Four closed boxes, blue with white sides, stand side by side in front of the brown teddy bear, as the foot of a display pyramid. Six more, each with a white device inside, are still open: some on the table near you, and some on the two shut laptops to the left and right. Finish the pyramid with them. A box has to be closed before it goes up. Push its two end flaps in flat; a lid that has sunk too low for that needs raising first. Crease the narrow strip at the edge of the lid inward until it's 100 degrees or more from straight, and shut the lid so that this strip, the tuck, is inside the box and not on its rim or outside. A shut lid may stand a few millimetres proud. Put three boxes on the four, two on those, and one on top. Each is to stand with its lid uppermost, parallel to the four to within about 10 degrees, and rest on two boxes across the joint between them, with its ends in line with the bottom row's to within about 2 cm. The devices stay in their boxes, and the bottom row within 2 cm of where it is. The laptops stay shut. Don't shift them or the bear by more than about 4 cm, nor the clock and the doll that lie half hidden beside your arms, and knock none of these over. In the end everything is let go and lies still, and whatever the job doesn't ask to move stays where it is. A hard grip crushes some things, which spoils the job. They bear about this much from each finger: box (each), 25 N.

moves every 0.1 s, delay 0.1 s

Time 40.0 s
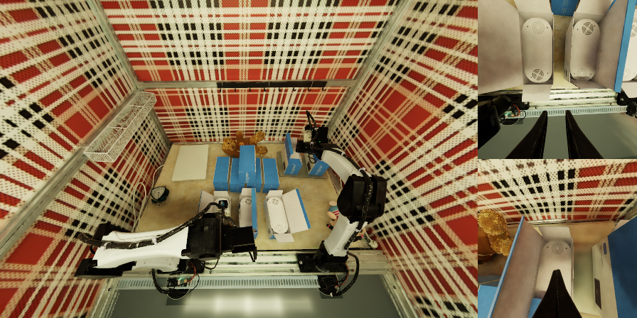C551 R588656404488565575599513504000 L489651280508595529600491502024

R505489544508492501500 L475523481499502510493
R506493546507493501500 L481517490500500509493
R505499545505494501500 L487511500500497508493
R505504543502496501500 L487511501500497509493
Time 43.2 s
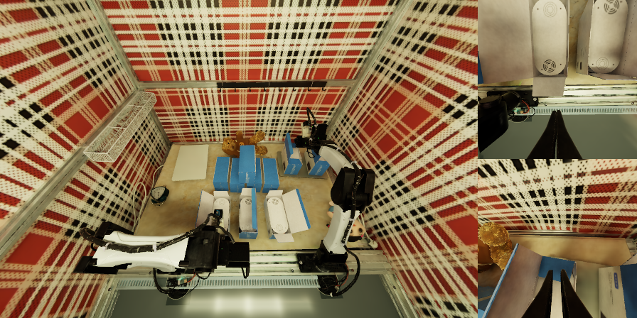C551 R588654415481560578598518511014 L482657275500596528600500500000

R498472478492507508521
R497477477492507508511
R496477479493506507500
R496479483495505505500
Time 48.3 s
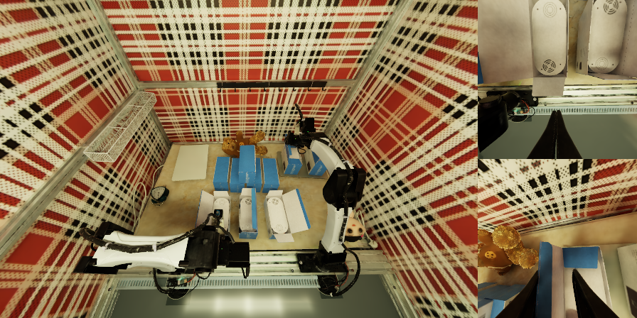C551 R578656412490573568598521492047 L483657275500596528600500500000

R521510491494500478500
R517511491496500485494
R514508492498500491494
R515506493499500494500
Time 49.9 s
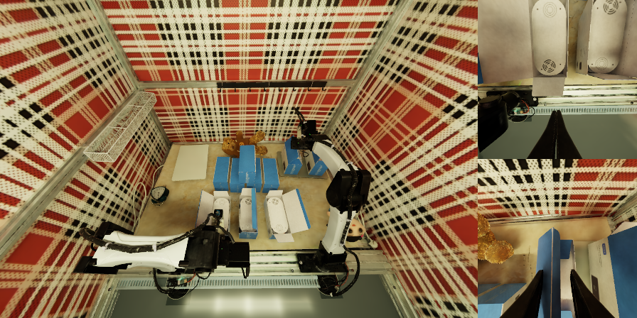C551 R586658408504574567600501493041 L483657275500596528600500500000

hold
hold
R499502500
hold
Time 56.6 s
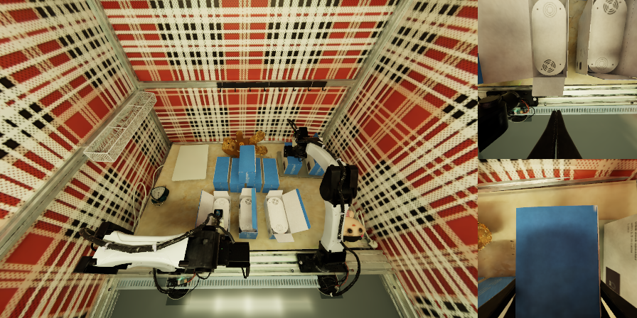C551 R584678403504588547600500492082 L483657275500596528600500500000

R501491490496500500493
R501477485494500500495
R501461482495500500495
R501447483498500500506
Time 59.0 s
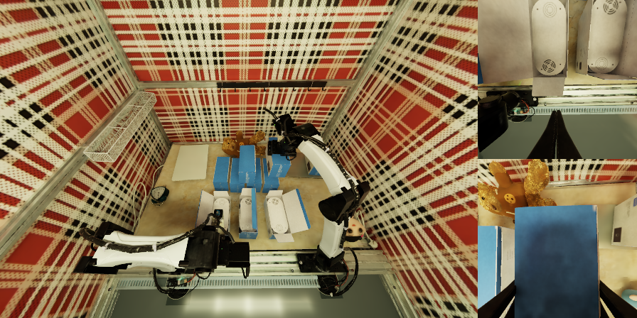C551 R546640373497588547600505498081 L483657275500596528600500500000

R476494498511502502500
R487492503510503502500
R494493507510504501500
R499491511510504502500
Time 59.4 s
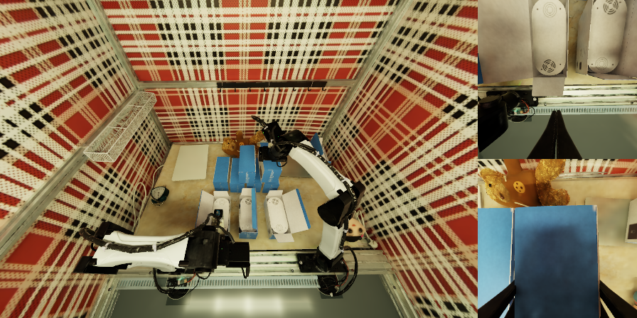C551 R538645369496589546600505501081 L483657275500596528600500500000

R500494511509504501500
R500494508508503501500
R499490508509503501500
R499489508509503501500
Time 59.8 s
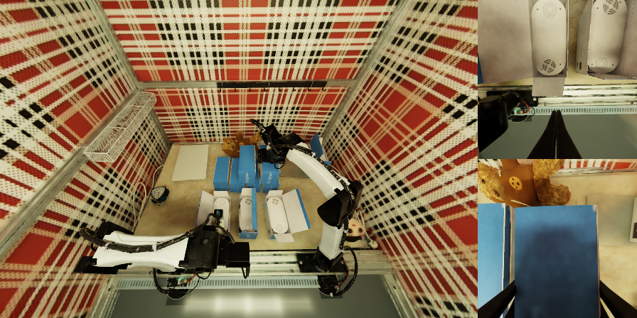C551 R537650370497589545600504499081 L483657275500596528600500500000

R500488508509503500500
R500487509509502500500
R501488509508502500500
R501489509508502500500
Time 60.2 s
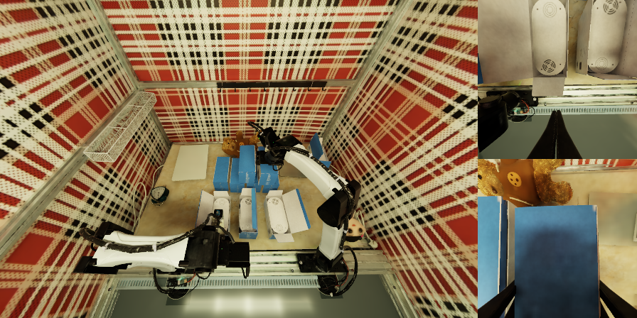C551 R536652369497589545600503499081 L483657275500596528600500500000

R502488508508502500500
R502487508508502500500
R502485508508502500500
R503483509508503501500
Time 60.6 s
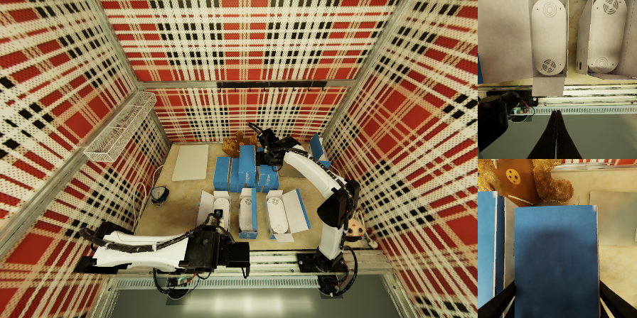C551 R536653369497589545600503500081 L483657275500596528600500500000

R503483509508503501500
R503483509508503501500
R503484508507502501500
R502485505506502501500
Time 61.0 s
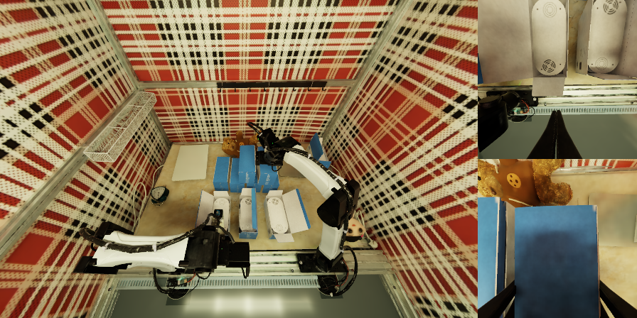C551 R536652371498588547600503498081 L483657275500596528600500500000

R502487503504501501500
R501491502
R500496501
hold
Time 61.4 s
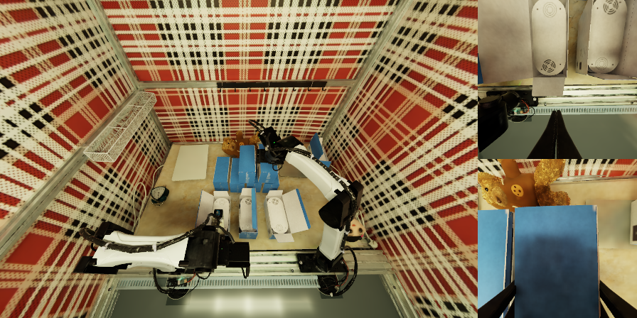C551 R537650371498586550600503497081 L483657275500596528600500500000

hold
hold
hold
hold
R500502500
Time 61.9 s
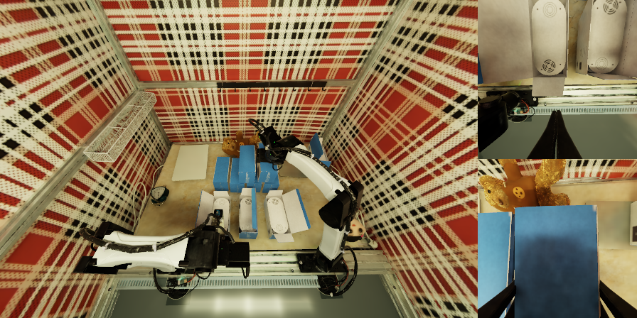C551 R537649372498586551600504497081 L483657275500596528600500500000

R500503500
R500503500
R500503499
R500503499
R500513502497500498500
R501524505495501497500
R501530505494501496500
R501536506493501495500
R501534505493501496500
R502529504494501496500
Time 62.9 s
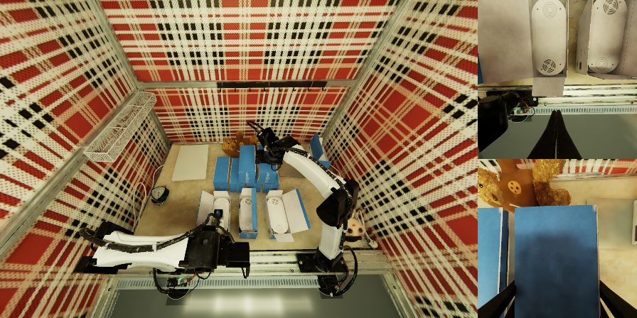C551 R536654372500588548600502497081 L483657275500596528600500500000

R503518503496501498514
R503511501498501499506
R503510500498501499508
R502512497497500498500
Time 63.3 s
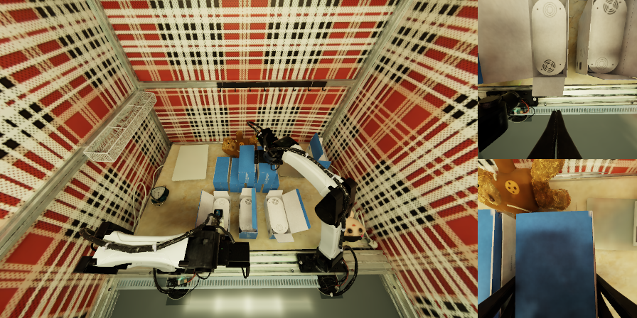C551 R536653374499587550600503497089 L483657275500596528600500500000

R503512494495500498500
R502511493495499498500
R503489489500499501500
R503466484504498504500
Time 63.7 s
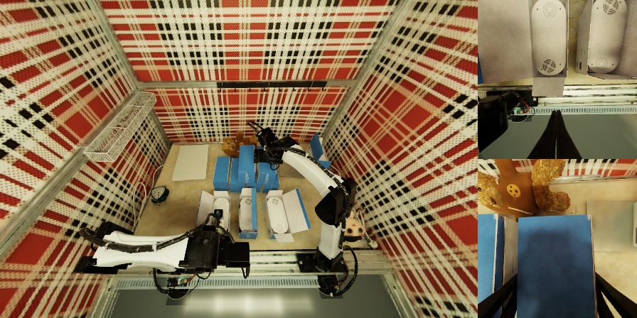C551 R536653374500586550600502496092 L483657275500596528600500500000

R501456481507498505500
R499456479506497505500
R498480483501497502500
R498505488496498499500
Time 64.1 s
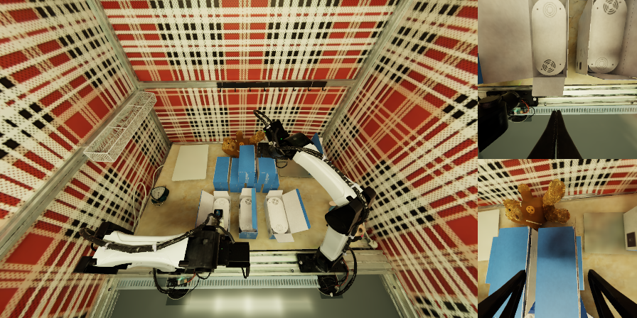C551 R537633371491577563599512499092 L483657275500596528600500500000

R500522491492498496500
R500526492491499496500
R500526492491499496500
R500526492491499496500
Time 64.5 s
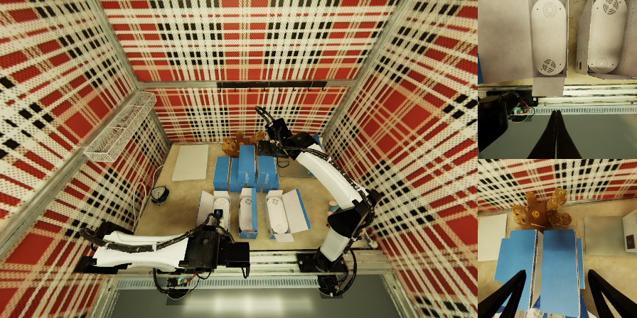C551 R537632371491577563599513499092 L483657275500596528600500500000

R500525492492499496500
R499522494493499497500
R498515497495499498500
R497509499497499499500
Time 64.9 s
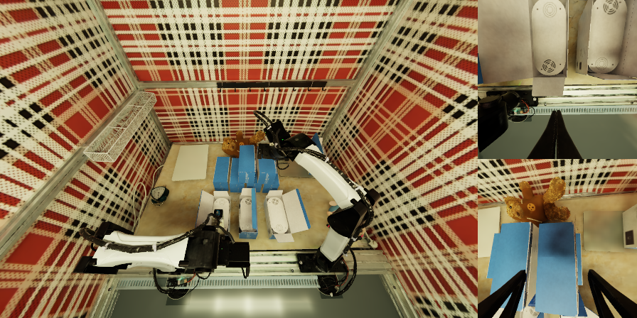C551 R537637369493581558600509499092 L483657275500596528600500500000

R498504500
hold
R499498501
R500498501
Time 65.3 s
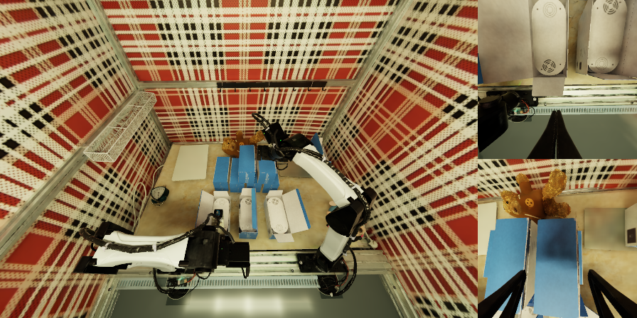C551 R537639369493582557600509499092 L483657275500596528600500500000

R500498501
R500498501
R500498501
R500498501
R500498501
R500498501
R500498501
R508489498503499501500 L505510490495500497500
R517480494505498502500 L510521480491499494500
R522474492506497502500 L513527475488498492500
R531471489507497502500 L513534483492499493500
R536471489508498502500 L513537494497500493500
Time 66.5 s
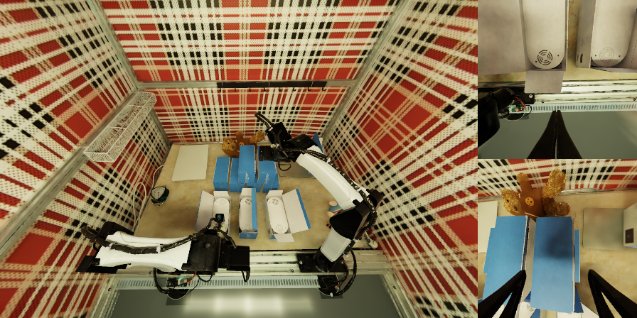C551 R541635367491581558600509501092 L484664271503598521600497500000

R538480486507498501500 L506542500499501497500
R536484486506498500500 L500543501500502499500
R524487490505497500500 L501530501
R524487490506497500500 L495506506500503501500
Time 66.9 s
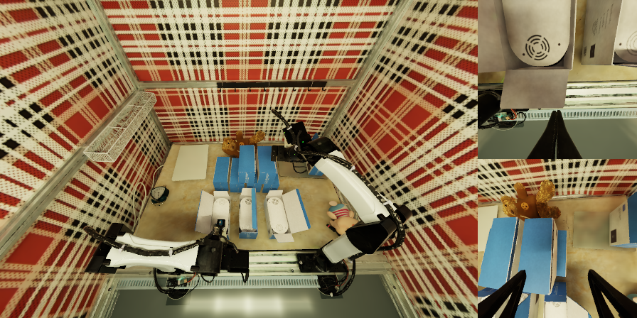C551 R553631362491578561600509502092 L483677271501598521600500499000

R527488488506497500500 L491485512500504504500
R534490482506498500500 L494476519500505503500
R536486480508498500500 L498474523500506501500
R534487478508498499500 L501481528500506499500
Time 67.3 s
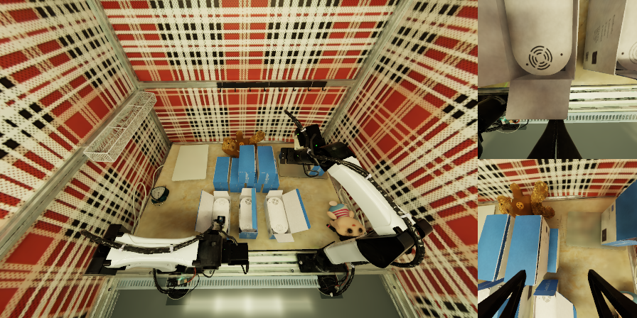C551 R562630358492577564600509503092 L483672276501598521600500498000

R532489478508497499500 L503488531500506498500
R530493478508497498500 L504496533501505498500
R530496477509497498500 L508501533501505496500
R529497474509498497500 L511509529501503495500
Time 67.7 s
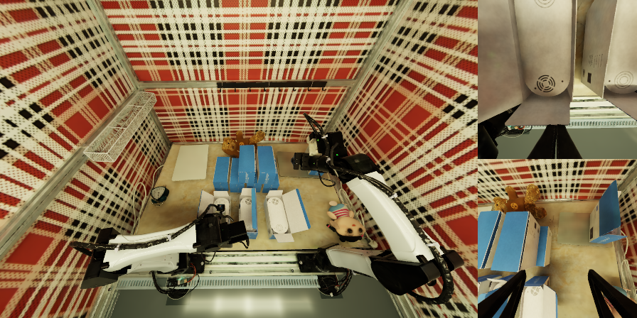C551 R574629350493573568600507503092 L482670287501598522600499499000

R528497473510498497500 L512516525501501495500
R527499472510499497500 L508524514500500497500
R527502472510499497500 L503528505500500499500
R525505471509500496500 L495521498498500503500
